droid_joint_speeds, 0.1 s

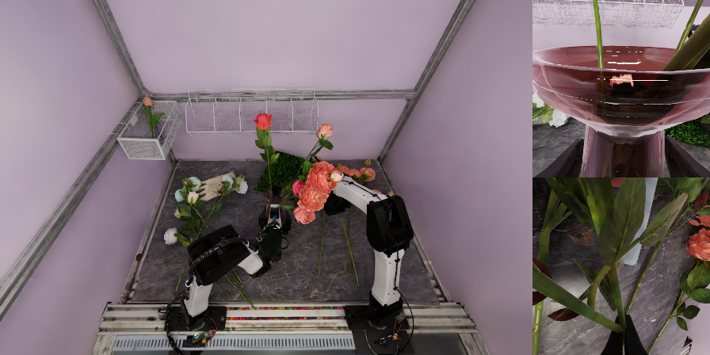R joints 20 118 90 -65 29 15, 382 -255 60, 10 -47 -88, 4 -88 47, 3. L joints -56 112 37 77 -51 0, 345 28 138, 100 -8 1, -8 -100 2, 74. Camera -121 60 878, 65 0 -76, 0 -100 -1

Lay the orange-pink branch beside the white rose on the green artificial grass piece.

[0.08, 0.19, -0.05, 0.07, 0.07, 0.10, 1.00, 0.00, 0.00, 0.00, 0.00, 0.00, 0.00, 0.65]
